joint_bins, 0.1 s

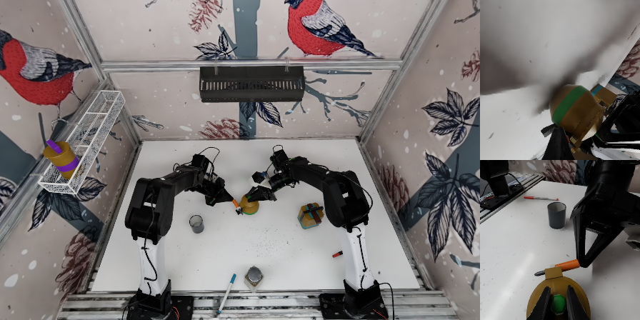R joints 23 130 96 -46 -65 -79, 352 12 88, -30 86 -41, 94 33 -1, 14. L joints -12 117 77 -36 49 -39, 369 88 55, -3 -76 -65, 36 -62 70, 0. Camera -119 49 883, 64 0 -77, -1 -100 -1

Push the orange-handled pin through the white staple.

128 128 128 128 128 128 22 132 129 135 117 129 134 51
